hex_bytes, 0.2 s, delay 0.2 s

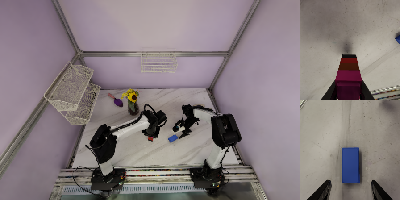R 204 838 377, -50 82 -28, -49 1 87, 60. L 14 778 344, 2 99 10, 96 1 -29, 31. Camera 890, 1 77 64, 100 -1 0

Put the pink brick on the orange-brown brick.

8008008008008008005BF7D285D89E81A8186FECE6
